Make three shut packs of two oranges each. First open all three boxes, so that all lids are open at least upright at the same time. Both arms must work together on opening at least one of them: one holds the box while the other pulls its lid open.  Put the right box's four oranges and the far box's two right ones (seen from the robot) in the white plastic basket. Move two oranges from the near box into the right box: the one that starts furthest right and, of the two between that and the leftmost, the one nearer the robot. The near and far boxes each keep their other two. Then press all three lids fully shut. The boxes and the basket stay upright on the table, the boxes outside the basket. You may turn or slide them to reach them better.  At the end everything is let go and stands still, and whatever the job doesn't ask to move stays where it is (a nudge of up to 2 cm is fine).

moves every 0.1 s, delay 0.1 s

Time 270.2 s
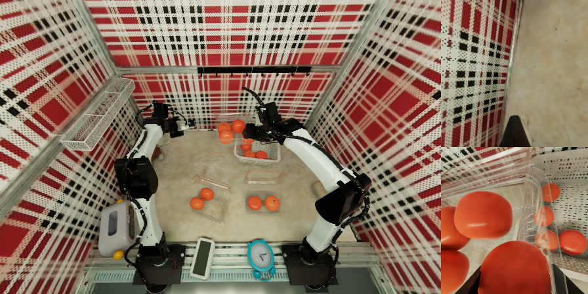C551 R535634381473574562595531505066 L450652409535570563515562423000

R501503500
R500502500
R500502500
R500502500
hold
L502501498496497494500
L506503497491493489500
L508504496487491484500
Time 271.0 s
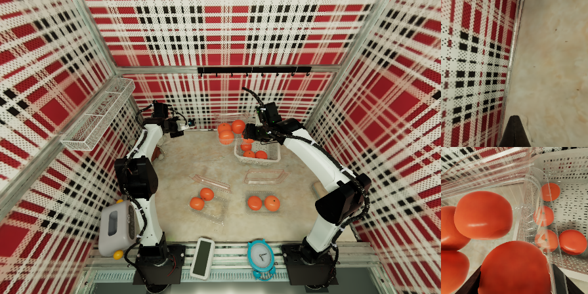C551 R535634381473574562595531505066 L450652408536570562518560422000

L509504496485489482500
L509503496484488480500
L510502495484488479500
L510501496484488479500
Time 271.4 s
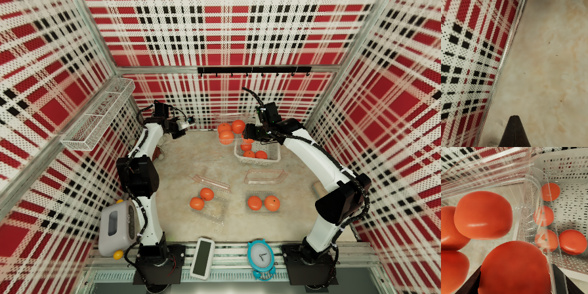C551 R535634381473574562595531505066 L452654407541571557535545418000

L510501497483488479500
L509501497483488479500
L508501497483488478500
L507501496483488478500
